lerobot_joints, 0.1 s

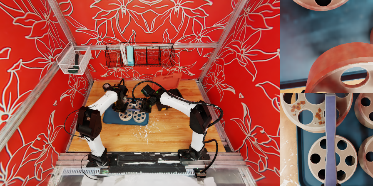R joints 42 107 89 -49 -16 -35, 295 24 132, 9 47 -88, 99 -16 1, 12. L joints -23 103 82 -69 -1 -5, 306 179 99, 1 0 -100, -31 -95 0, 41. Camera -143 45 865, 64 -2 -77, -5 -100 -2
{"right_j1.pos": 42.4, "right_j2.pos": 106.7, "right_j3.pos": 88.9, "right_j4.pos": -49.2, "right_j5.pos": -16.3, "right_j6.pos": -35.4, "right_grip.pos": 13, "left_j1.pos": -22.9, "left_j2.pos": 102.9, "left_j3.pos": 82.4, "left_j4.pos": -69.4, "left_j5.pos": -0.5, "left_j6.pos": -4.5, "left_grip.pos": 45}

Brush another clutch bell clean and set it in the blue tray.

{"right_j1.pos": 42.0, "right_j2.pos": 105.0, "right_j3.pos": 86.0, "right_j4.pos": -48.7, "right_j5.pos": -17.5, "right_j6.pos": -35.7, "right_grip.pos": 0, "left_j1.pos": -22.8, "left_j2.pos": 103.0, "left_j3.pos": 82.4, "left_j4.pos": -69.5, "left_j5.pos": -0.5, "left_j6.pos": -11.9, "left_grip.pos": 22}
